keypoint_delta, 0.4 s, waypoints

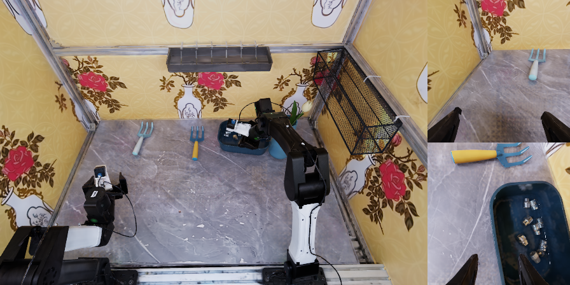R 111 746 630, -43 83 36, 31 -23 92, 47. L -411 751 456, -31 21 93, 95 16 28, 92. Camera 875, -1 77 64, 100 1 0

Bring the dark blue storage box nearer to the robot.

R488502522513506468490516466
